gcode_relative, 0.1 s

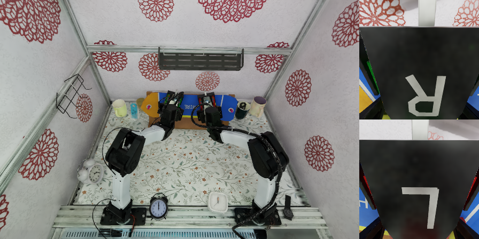R 518 -113 189, 96 -3 -26, 4 -97 26, 86. L 533 102 190, 97 -3 -26, -10 -96 -27, 90. Camera -140 60 876, 64 -1 -77, 0 -100 1

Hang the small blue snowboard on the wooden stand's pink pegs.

T1 G91 G1 X1.8 Y0.1 Z-0.5 A0.0 B0.0 C0.0 S60.1
T2 G91 G1 X1.9 Y-0.2 Z-0.5 A0.0 B0.0 C0.0 S60.4
